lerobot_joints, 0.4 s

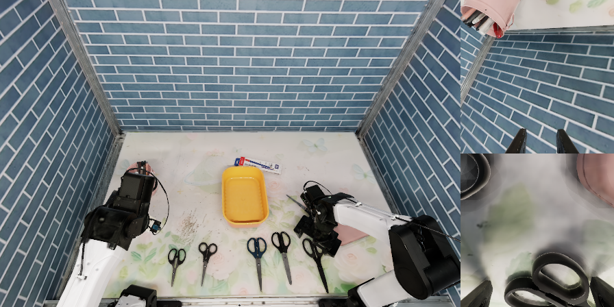R joints 21 88 45 -50 0 61, 204 -226 16, -6 -1 -100, -65 -76 5, 87. L joints -12 52 61 -66 -46 108, 218 382 264, 53 62 -59, -85 41 -33, 26. Camera -118 78 887, 64 -2 -77, -1 -100 2
{"right_j1.pos": 21.4, "right_j2.pos": 88.5, "right_j3.pos": 45.4, "right_j4.pos": -50.0, "right_j5.pos": 0.2, "right_j6.pos": 61.3, "right_grip.pos": 99, "left_j1.pos": -12.0, "left_j2.pos": 52.3, "left_j3.pos": 61.1, "left_j4.pos": -65.5, "left_j5.pos": -45.8, "left_j6.pos": 108.5, "left_grip.pos": 30}

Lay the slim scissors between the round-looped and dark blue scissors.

{"right_j1.pos": 21.4, "right_j2.pos": 87.3, "right_j3.pos": 45.7, "right_j4.pos": -49.1, "right_j5.pos": 0.8, "right_j6.pos": 61.4, "right_grip.pos": 100, "left_j1.pos": -12.0, "left_j2.pos": 52.3, "left_j3.pos": 61.1, "left_j4.pos": -65.5, "left_j5.pos": -45.8, "left_j6.pos": 108.5, "left_grip.pos": 29}
